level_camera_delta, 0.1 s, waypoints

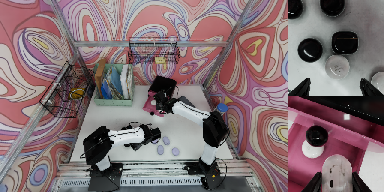R 133 740 533, 3 77 64, 100 0 -4, 41. L -52 816 286, -29 92 28, 70 1 71, 72. Camera 881, 0 77 64, 100 0 0

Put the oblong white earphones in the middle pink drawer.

R497529537500499500485 L491542505501501500501
